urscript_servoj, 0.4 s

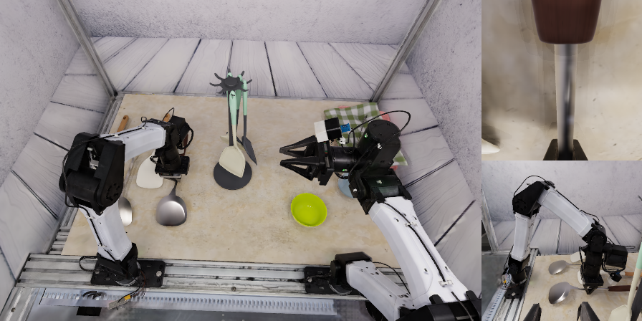R joints 8 54 45 4 -82 -2, 191 -109 350, 2 100 0, 100 -2 -2, 26. L joints -17 107 70 -56 1 -16, 308 212 27, -4 -1 -100, 0 -100 1, 7. Camera -142 -11 825, 56 1 -83, 3 -100 2
servoj([0.1438, 0.9409, 0.7849, 0.0784, -1.4324, -0.0385]) # right
rq_move(179) # right
servoj([-0.2908, 1.8739, 1.2181, -0.9692, 0.0142, -0.2874]) # left
rq_move(235) # left

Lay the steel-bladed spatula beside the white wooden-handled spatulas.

rq_move(178) # right
servoj([-0.2877, 1.8789, 1.2117, -1.0188, 0.0224, -0.2834]) # left
rq_move(188) # left
